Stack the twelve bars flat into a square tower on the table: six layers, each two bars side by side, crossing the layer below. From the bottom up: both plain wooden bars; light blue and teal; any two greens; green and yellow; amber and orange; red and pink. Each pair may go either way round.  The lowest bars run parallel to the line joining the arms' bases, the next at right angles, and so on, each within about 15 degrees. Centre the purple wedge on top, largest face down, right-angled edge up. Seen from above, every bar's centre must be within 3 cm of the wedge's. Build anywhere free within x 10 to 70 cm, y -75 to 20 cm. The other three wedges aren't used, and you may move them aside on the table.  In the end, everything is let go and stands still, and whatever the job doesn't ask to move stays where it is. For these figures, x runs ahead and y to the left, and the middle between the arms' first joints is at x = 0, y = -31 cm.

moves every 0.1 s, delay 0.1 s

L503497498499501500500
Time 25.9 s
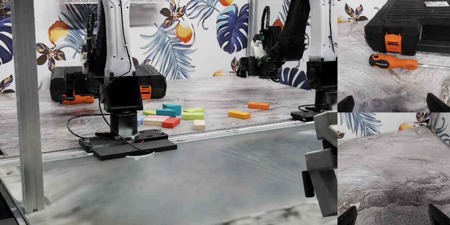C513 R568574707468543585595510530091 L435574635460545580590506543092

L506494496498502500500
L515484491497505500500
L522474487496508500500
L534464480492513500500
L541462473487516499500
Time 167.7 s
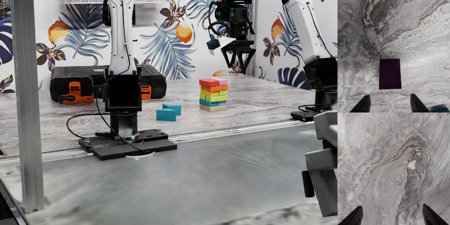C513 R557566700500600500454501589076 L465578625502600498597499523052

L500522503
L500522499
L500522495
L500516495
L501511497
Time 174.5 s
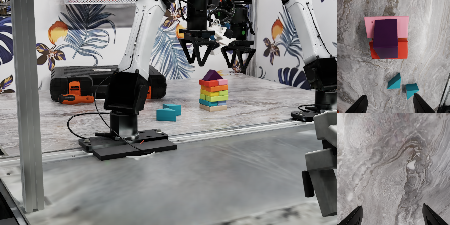C513 R557566700500600500454500589076 L519553635498600499547500412059

hold
hold
hold
hold
hold
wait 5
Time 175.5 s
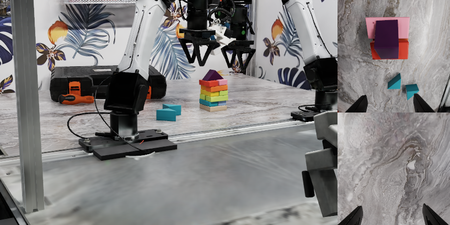C513 R557566700500600500454500589076 L519553635499600499548500412059

hold
hold
hold
hold
hold
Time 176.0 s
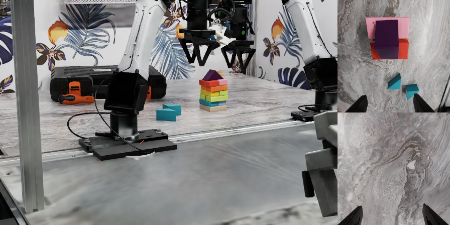C513 R557566700500600500454500589076 L519553635499600499548500412059

done
